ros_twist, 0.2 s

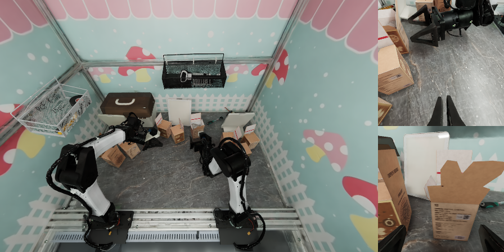R 437 -134 86, 96 27 -7, 28 -96 1, 92. L 349 91 130, -1 -86 -51, -100 0 2, 3. Camera -55 -76 795, 63 0 -77, 0 -100 0

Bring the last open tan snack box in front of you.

right_twist: {linear: {x: 0.013, y: -0.002, z: -0.010}, angular: {x: 0.01, y: 0.01, z: -0.01}}
right_gripper: {position: 0.093}
left_twist: {linear: {x: 0.000, y: 0.000, z: 0.000}, angular: {x: 0.00, y: 0.00, z: 0.00}}
left_gripper: {position: 0.003}
